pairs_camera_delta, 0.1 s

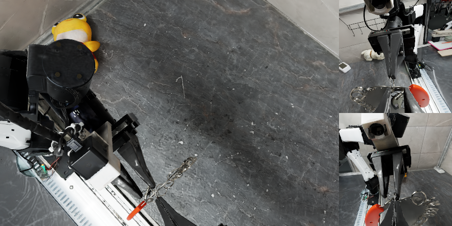R -7 128 374, -60 -73 34, 80 -58 16, 1. L -40 100 389, 63 78 2, -78 63 1, 21. Camera 750, 0 -26 -97

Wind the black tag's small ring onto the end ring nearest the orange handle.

R: position x=+1 y=-1 z=+1 rotation rx=-0.2 ry=+0.5 rz=+1.2 grip=-1 | L: position x=-3 y=+1 z=-1 rotation rx=-0.2 ry=+0.0 rz=+0.4 grip=-3
